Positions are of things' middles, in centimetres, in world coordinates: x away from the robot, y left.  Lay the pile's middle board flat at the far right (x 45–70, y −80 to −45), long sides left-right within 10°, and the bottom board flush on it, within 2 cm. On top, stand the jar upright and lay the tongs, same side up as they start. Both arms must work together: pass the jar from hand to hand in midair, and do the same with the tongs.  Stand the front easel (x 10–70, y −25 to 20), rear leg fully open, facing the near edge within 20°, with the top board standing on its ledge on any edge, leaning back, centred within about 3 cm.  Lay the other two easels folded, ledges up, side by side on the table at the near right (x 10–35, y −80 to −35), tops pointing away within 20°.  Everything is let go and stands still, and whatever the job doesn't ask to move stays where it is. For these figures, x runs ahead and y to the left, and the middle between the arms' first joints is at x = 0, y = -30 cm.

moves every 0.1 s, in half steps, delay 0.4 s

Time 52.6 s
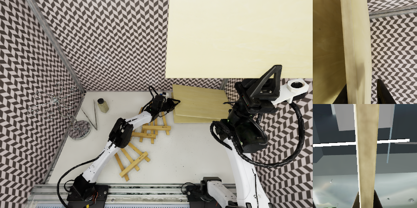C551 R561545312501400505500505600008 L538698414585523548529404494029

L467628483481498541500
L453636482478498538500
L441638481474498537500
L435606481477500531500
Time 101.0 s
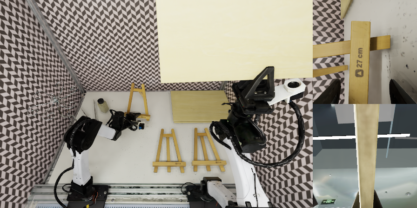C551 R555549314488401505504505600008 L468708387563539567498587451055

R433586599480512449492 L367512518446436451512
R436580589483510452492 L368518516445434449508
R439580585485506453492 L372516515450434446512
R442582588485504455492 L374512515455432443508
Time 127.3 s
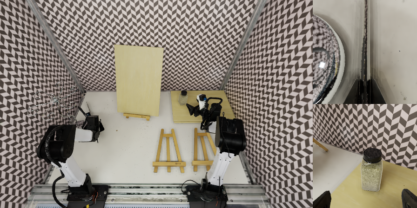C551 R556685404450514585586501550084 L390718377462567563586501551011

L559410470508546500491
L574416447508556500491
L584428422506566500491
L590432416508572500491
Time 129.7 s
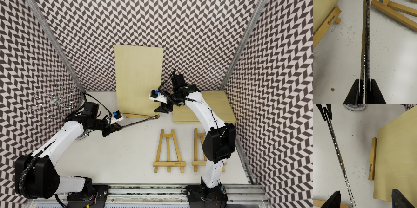C551 R491659369426567507495484599061 L449680351568570521531499405011

R496596474481498487500 L526482496501512488491
R495584480484498490500 L526480496501510488491
R492564483487498493500 L525480498501508488491
R494550484487498495500 L525482498501508488491
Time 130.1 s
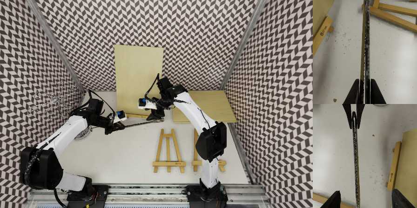C551 R484665360433574496484491598061 L451679351569571516522500403011

R495540486489498495500 L521484499501508488491
R498538485487500495500 L514488502502504492491
R498536485487500495500 L508492502501502494491
R498536485487500495500 L504496501
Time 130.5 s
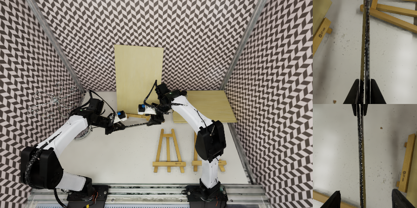C551 R483672358435576494483494598061 L453678351570570514520500402011

R498534483487498495500 L501498502
R500534484487498495500
R500530485487500495500
R501522488489500495500
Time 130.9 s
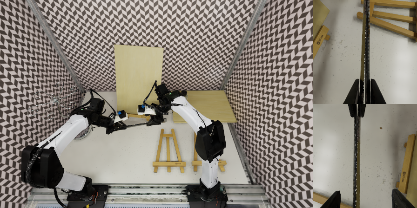C551 R483673359435576494483493598061 L454677350573567513518499402011

R500510492492500498500
R501502494
R501498496
hold
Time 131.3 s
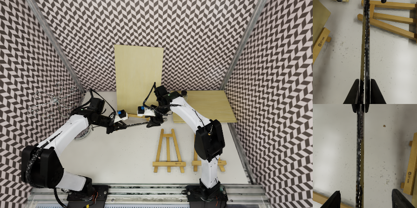C551 R483677357437577491483498599061 L455677351574566513518500402011

hold
hold
hold
hold
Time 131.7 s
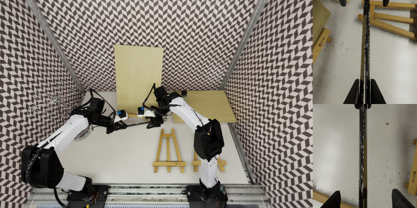C551 R483677357437577490483500599061 L455677351574566513518500402011

hold
hold
hold
R500498502502500500460
R500498502502500500460
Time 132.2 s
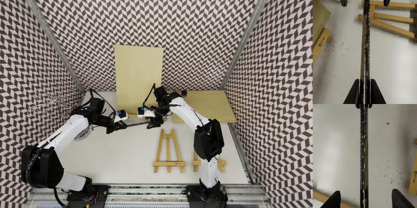C551 R483677357437577489483500599061 L455677351574566513518500402011

R500498502502500500460
R500498502502500500478
R500498502502500500490
R500498502502500500492
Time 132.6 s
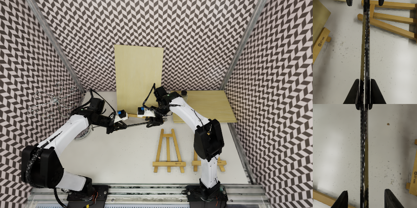C551 R483677356437577489483500599021 L455677351574566513518499402011

R500498502502500500492
R500498502502500500492
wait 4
L498500500500500500536
L498500500500500500536
L498500500500500500526
hold
hold
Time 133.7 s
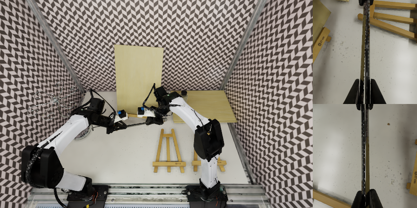C551 R483677356437577489483500599009 L455677351574566513519499402019

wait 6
L496498484493504502500
L489492470487506503500
R517496504496504499492 L478468472489506501500
R533492508492508500492 L470442482494504500500
R568480540489522503492 L466420497502500499500
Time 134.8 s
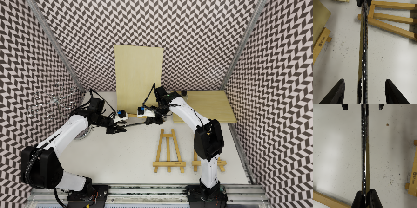C551 R483677357437577489483500599009 L454677350574567513518499402045

R595464572490534508492 L467416500505500497500
R617448592493542513492 L471428499505500497500
R618436596496542517492 L475436502505500497500
R615442581497536520492 L483454502
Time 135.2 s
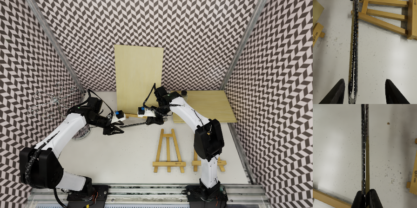C551 R486678358438577489486502599009 L450671348572568509517496401045

R616450571496530522492 L489466503503500497500
R625470567496526522492 L495480503
R634484572498524522492 L497488503
R643500580501526521492 L499488506
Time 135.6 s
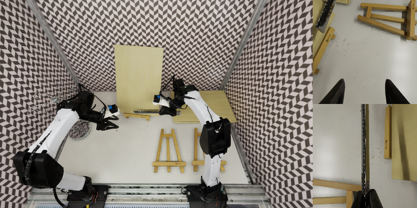C551 R507669374433574506511501599009 L446662349573568513517500402045

R645510587503530519492 L498488508
R641518596504536516492 L498488510
R637522601505540512492 L499488510
R629532608507544506492 L500490508
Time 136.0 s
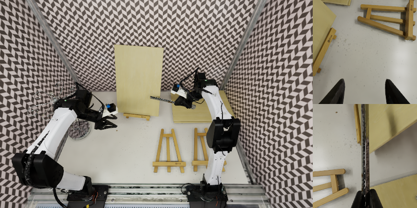C551 R531666387430569520529502596009 L445661348573568512517499401045

R627540609506546501492 L501496504
R624560604501546494492
R627578601499544489492
R622602589496540484492
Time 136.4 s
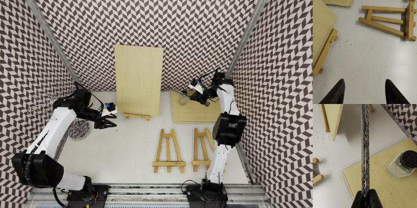C551 R555670402434566536549501587009 L445659349573567513517500401045

R618620578494536482492
R603626566494528482492
R592624559496524483492
R568608542499516487492
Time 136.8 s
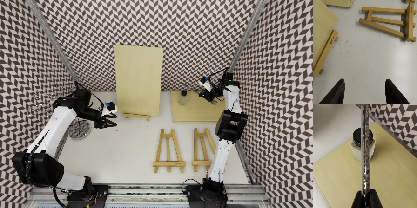C551 R573681416445569548566500575009 L445659349574566513517500401045

R547596526498512491492
R530572514499508496492
R519562507
R514554503
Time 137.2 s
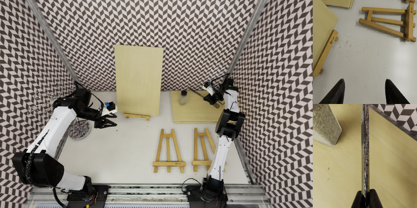C551 R585702422456575549574500567009 L445659349574566513517500401045

R514546503498504500492
R515528506
R515522508
R515522508
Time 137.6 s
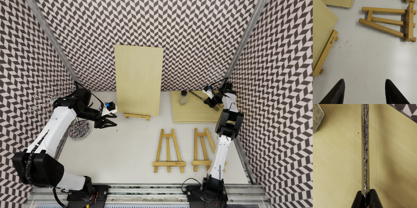C551 R587710423458577549575500566009 L445659349574566513517500401045

R513522505
R513522505500504500514
R514522503500504500510
R512522503498504500508
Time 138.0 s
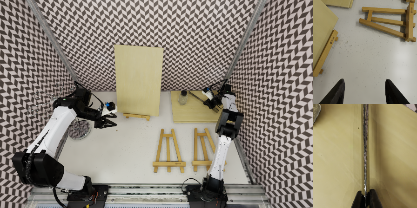C551 R587711423458577549575499566009 L445659349574566513517500401045

R510516501
R506510500
hold
R502498500500500500536
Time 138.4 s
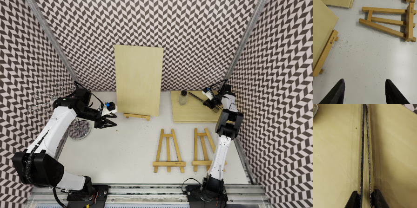C551 R588713423459576550576499565020 L445659349574566513517500401045

R502498500500500500536
R500498500500500500521
hold
hold
